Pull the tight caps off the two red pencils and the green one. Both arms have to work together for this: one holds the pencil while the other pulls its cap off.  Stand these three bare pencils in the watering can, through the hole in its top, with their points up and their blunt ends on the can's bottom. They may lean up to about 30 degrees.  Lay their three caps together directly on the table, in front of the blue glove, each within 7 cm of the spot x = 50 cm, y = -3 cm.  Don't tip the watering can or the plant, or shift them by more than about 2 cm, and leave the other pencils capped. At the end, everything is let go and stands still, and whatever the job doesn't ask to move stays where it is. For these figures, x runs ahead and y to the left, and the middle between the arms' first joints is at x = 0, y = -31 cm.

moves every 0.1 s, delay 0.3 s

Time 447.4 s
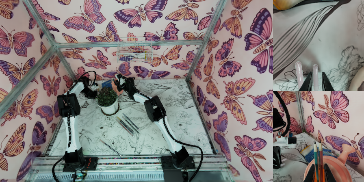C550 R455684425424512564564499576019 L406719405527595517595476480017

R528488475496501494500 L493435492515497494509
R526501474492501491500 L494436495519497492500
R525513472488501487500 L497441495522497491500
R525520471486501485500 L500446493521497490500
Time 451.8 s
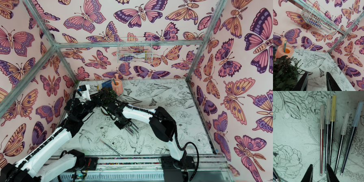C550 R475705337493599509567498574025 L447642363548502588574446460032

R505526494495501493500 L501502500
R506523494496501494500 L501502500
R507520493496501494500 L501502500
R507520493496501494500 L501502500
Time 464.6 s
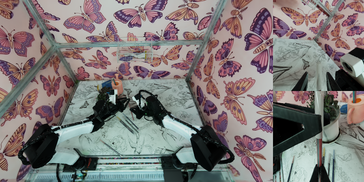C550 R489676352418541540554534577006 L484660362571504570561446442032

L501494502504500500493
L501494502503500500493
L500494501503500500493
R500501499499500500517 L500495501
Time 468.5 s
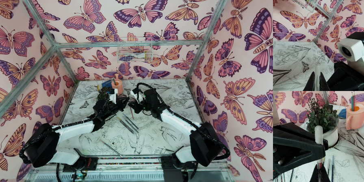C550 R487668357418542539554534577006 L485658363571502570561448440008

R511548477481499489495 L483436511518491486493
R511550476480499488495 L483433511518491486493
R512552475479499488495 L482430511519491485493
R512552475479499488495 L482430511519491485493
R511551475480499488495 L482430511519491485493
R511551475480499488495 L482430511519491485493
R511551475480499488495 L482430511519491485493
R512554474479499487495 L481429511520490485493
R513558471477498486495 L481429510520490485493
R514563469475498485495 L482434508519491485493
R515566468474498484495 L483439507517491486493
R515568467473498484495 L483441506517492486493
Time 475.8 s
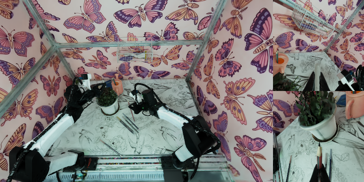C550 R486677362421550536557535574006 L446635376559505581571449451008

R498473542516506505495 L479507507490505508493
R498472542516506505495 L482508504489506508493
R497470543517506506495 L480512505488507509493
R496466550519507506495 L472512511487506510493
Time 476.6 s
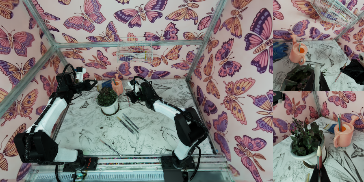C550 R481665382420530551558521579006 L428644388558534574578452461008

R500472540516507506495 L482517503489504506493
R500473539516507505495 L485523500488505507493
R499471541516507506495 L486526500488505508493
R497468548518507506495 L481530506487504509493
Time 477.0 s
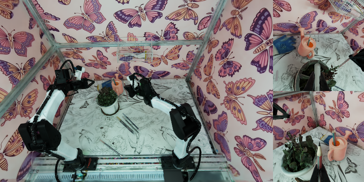C550 R478659393419519556559513580006 L422650392556547568581454465008

R501476538514506505495 L484525502489502507493
R500481535512506504495 L485528500488502508493
R497484534510506504495 L486528501488502509493
R492483538510506504495 L483532506487502510493
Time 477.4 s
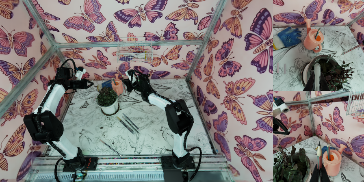C550 R475653402420507560560505580006 L417660395554559560584456467008

R496489531508506503495 L485527503489502507493
R494495528505506502495 L487531500488502507493
R490497527503505502495 L489532500487502508493
R483498530503504502495 L489536504487502510493
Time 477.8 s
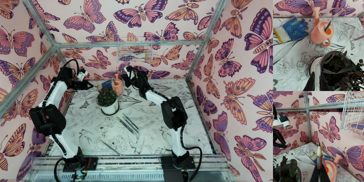C550 R472649411421499561561500579006 L413670398550569552587460471008

R486502523501504501495 L492528501489501508493
R485509521499503499495 L496531498488501508493
R483511522498504499495 L499532498487502508493
R480510526499504499495 L501537502486503509493
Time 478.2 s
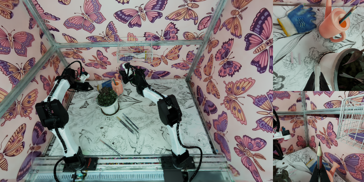C550 R467647417422494562563498578006 L409681400543578544590464475008

R485512521498504499495 L501531499488502507493
R487518519497504498495 L501533496487502507493
R489519519497504498495 L500533497487501507493
R488517521498504499495 L501537500487502508493
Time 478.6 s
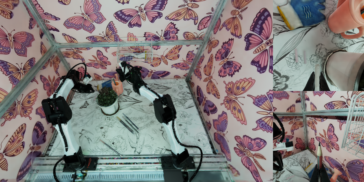C550 R461647422422493562562497578006 L408693403537586535592470477008

R490524518497503499495 L504543500487502507493
R493531515496503498495 L506545497487501506493
R497530512496503498495 L505533496490501504493
R499535512496504497495 L507531498493500502493
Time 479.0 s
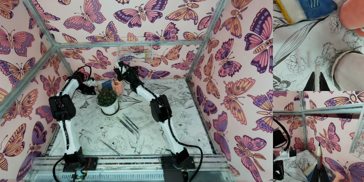C550 R456650426422493562563497578006 L408704405530592527594475479008

R500540512496504496495 L509530501496499501493
R500548512495503495495 L508521502
R499553512495503494495 L507516498497499500493
R500552511494503493495 L505510495496499499493
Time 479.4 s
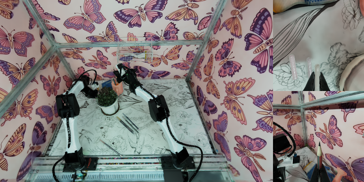C550 R455658428422498563563498578006 L409715405527594520595477479008

R501538509496503495495 L503506493496499499493
R502531508497503496495 L503505492495499499493
R503526508498503497495 L503505491495499499493
R503528508497503497495 L503505491495499499493
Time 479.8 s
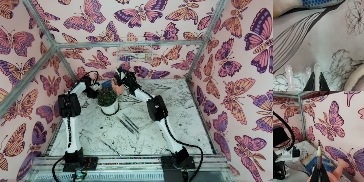C550 R454671429422505563563498578006 L411718406526594522595478478008

R503529508497503497495 L503504492496500499493
R503528507497503497495 L502504493496500499493
R503525507498503497495 L502503495
R503523507498503497495 L501501498
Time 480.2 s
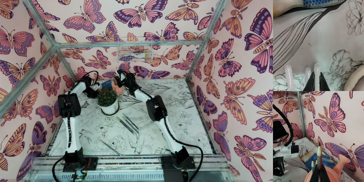C550 R454675429422507563563498578006 L411719406526594521595478480008

R504524507498503497495
R504525507497503497495
R504522507497503498495
R504520507498503498495 L501498501
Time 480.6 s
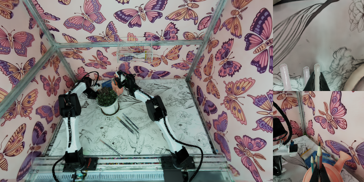C550 R454678430422509562563498578006 L411720404527595518595477480008

R504517506498503498495 L500498502
R504516506498503498495 L500498502
R504515506498503499495 L500498502
R504515506498503499495 L500498502
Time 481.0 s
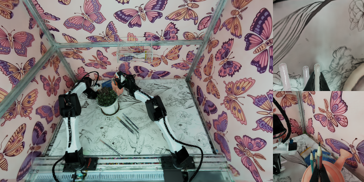C550 R454679430422510562562498578006 L411720404527595517595477481008

R504514506498503499495 L500499502
R503509505 L500499502
R503502503 L500499502
R502496502 L500499502
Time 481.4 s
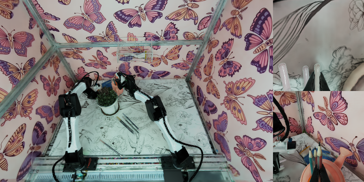C550 R454683430423511563563498577006 L411720404527595517595476481008

R502494501 L500499502
R501495501 L500499502
R501495501
R501495501
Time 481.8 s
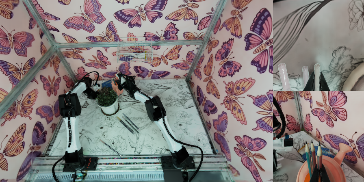C550 R455685431424512564565498576006 L411720404527595517595476481008

R501495501
R500495500
R499495500
R499495500
R500495500
R500498500
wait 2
L501499500
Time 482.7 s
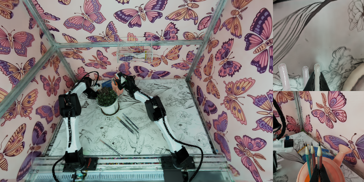C550 R455684431424512564565498576006 L411720404527595517595476480008

L503499500
R500499499500500500515 L503499500501500500514
R500499499500500500515 L502499499500500500508
R500500500500500500512 L501499499500500500505
L498500498
L498500498
L498500498
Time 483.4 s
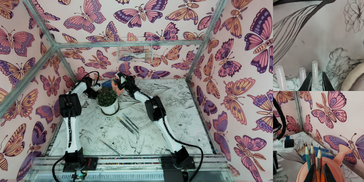C550 R455684431424512564565498576019 L413719404528594518595476480016

L498501498
R510493491 L497495497
R521486483 L495488496
R529477475 L494482496
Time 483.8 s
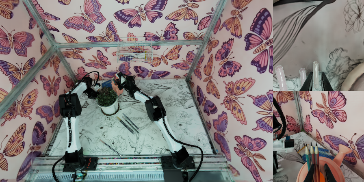C550 R455684431424512564565498576019 L413719405528594518595476480016

R524463483504500502500 L495482497
R525457484506499503500 L494474498
R524461482506499503500 L492469499
R524471477504498502500 L490465499
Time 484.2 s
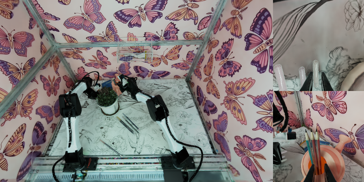C550 R461685425426518564565500576019 L413719403528595516595475480016

R521472480504498502500 L489464499503500501500
R513474486505498502500 L490469499503500501500
R506480491504498502500 L491469498503500501500
R502486494504498502500 L491469497503501501500
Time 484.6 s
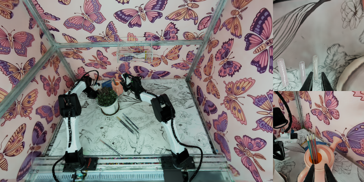C550 R469677420426516565566499575019 L412715403528595515595475481016

R500491494503497501500 L491468498503501501500
R501492494502498501500 L490468499503501501500
R501492495502498501500 L490469499503501501500
R501492496 L491472497503501501500
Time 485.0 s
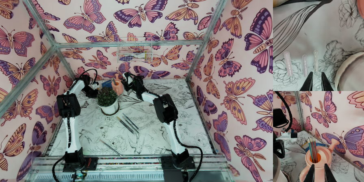C550 R470674419426514565566499575019 L410712402528595515595475481016

R501491498503499501500 L492474496503501501500
R501492499 L492474496503501501500
R501496500 L493475498503501501500
L494477499503501501500
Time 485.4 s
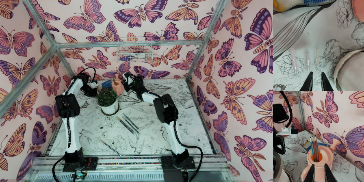C550 R470673418424513564565499576019 L409708402528595516595475481016

R500503500 L494479500503501501500
R500504500 L495482499503501501500
R500503500 L495484499503501501500
R500502500 L495485499503501501500
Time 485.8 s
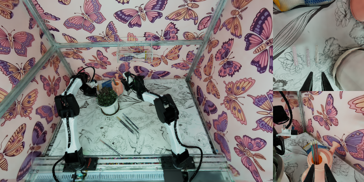C550 R470671418424511564564498576019 L409706402528595516595475481016

R500502500 L495486500
R500502500 L496489500
R500502500 L498494501
hold
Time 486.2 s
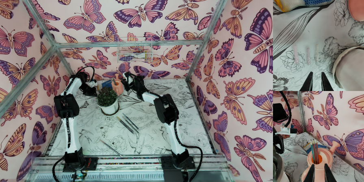C550 R470672418424511564564498576019 L408703402528595517595476480016

hold
hold
hold
hold
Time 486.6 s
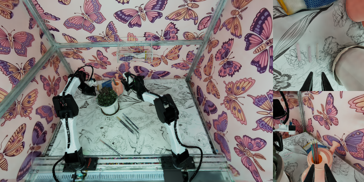C550 R470672418424511564564498576019 L407701402527595518595477480016

hold
hold
hold
hold
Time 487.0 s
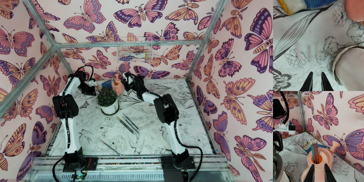C550 R470672418424511564564498576019 L407701402527595518595477480016

hold
hold
hold
hold
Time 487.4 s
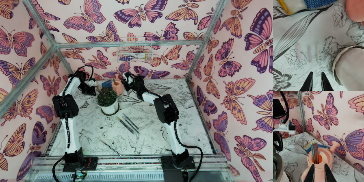C550 R470672418424511564564498576019 L407701402527595518595477480016

hold
hold
hold
hold
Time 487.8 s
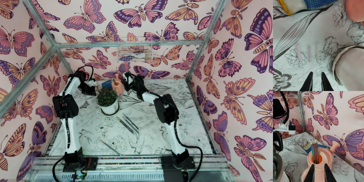C550 R470672418424511564564498576019 L407701402527595518595477480016

done
